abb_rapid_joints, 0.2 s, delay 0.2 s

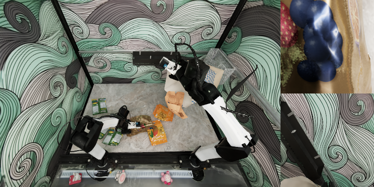R joints 36 83 109 -28 26 -60, 362 -117 547, 98 19 -3, 12 -47 87, 3. L joints -26 89 37 -23 20 60, 218 129 15, 6 -42 -91, -100 -3 -6, 44. Camera -153 60 887, 65 0 -76, 0 -100 0
T_ROB_R: MoveAbsJ [36.3,83.0,108.6,-27.8,25.9,-59.8], vmax, fine, tool0;
T_ROB_R: g_MoveTo 3.4;
T_ROB_L: MoveAbsJ [-25.7,89.1,37.1,-23.3,19.9,60.1], vmax, fine, tool0;
T_ROB_L: g_MoveTo 43.7;

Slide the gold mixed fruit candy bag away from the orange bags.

T_ROB_R: g_MoveTo 0.0;
T_ROB_L: MoveAbsJ [-27.2,80.2,45.3,-39.2,20.4,57.0], vmax, fine, tool0;
T_ROB_L: g_MoveTo 43.3;
